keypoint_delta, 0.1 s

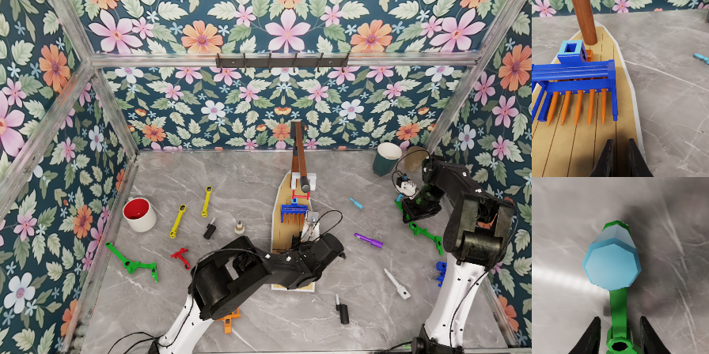R 477 878 535, -4 100 3, 95 3 30, 36. L 132 859 473, 9 48 87, 99 0 -11, 16. Camera 900, 0 78 63, 100 0 0

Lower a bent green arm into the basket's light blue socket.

R499505500496500502504499505 L488473490501492505492492504
